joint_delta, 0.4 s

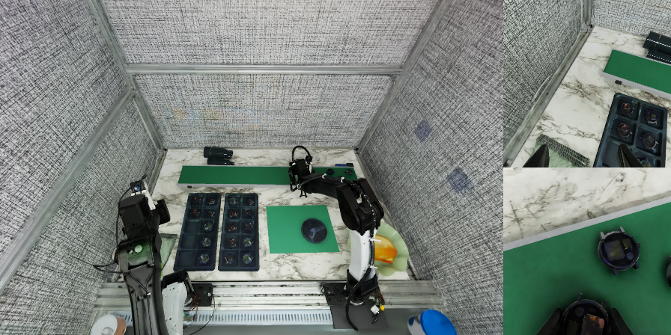R joints 21 121 77 -9 29 32, 501 -202 45, 67 -27 -69, -36 -93 3, 36. L joints 20 37 51 -47 -2 -1, 220 393 267, 78 32 -54, 38 -93 0, 52. Camera -131 69 885, 64 -1 -77, -1 -100 1

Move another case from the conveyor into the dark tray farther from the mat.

R538408503415497498489 L500500500500500500501
